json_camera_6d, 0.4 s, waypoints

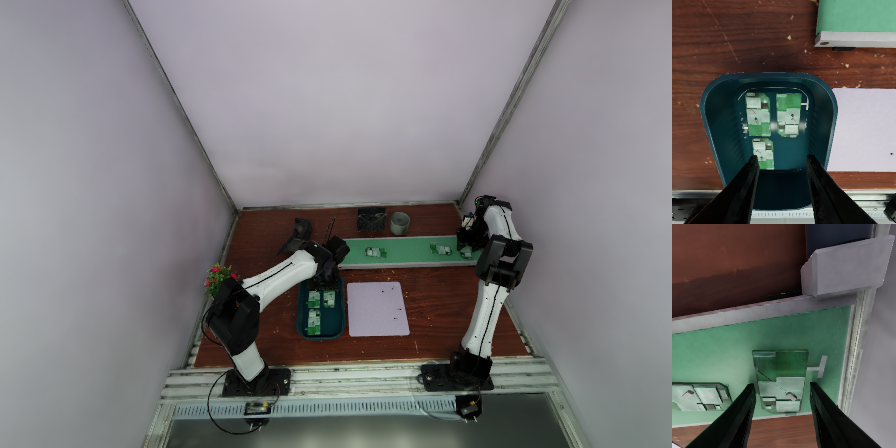R 539 101 1002, 3 64 77, 99 9 -12, 51. L -39 217 843, 2 54 84, 100 -4 0, 47. Camera 898, -3 -64 -77
{"right": {"position": [0.539, 0.101, 1.002], "rotation": [0.143, -0.764, 0.629, 0.989, 0.089, -0.117], "gripper": 0.051}, "left": {"position": [-0.039, 0.217, 0.843], "rotation": [-0.033, -0.843, 0.537, 0.999, -0.038, 0.003], "gripper": 0.047}}

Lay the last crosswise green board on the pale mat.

{"right": {"position": [0.540, 0.101, 1.002], "rotation": [0.139, -0.758, 0.637, 0.990, 0.089, -0.109], "gripper": 0.044}, "left": {"position": [-0.039, 0.217, 0.843], "rotation": [-0.034, -0.841, 0.540, 0.999, -0.037, 0.006], "gripper": 0.048}}
